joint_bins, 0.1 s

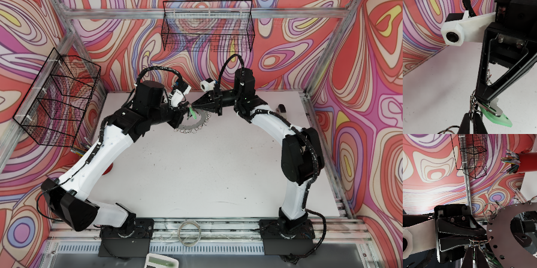R joints 25 108 87 17 -79 90, 347 35 340, -22 97 -2, -7 -4 -100, 2. L joints -31 77 82 -37 9 10, 331 72 335, 62 -56 -54, -69 -72 -5, 3. Camera -184 -1 937, 56 2 -83, 1 -100 -2

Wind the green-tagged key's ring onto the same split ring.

127 127 129 128 129 129 0 124 123 116 146 119 124 0
